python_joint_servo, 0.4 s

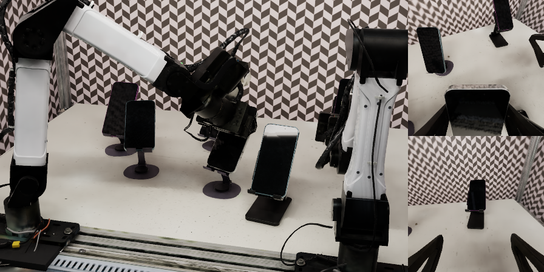R joints 3 91 14 73 4 4, 378 -294 137, 100 -1 -9, -2 -100 -7, 98. L joints -64 98 64 -7 -37 -24, 290 -53 151, 79 -28 -54, -35 -93 -5, 71. Camera -780 -223 562, 90 21 -38, 22 -97 0
right.servo_j([0.060, 1.583, 0.241, 1.269, 0.071, 0.073])
right.gripper.move(0.098)
left.servo_j([-1.119, 1.710, 1.110, -0.121, -0.638, -0.427])
left.gripper.move(0.071)

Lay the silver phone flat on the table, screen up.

left.servo_j([-1.095, 1.529, 1.153, -0.304, -0.540, -0.297])
left.gripper.move(0.055)
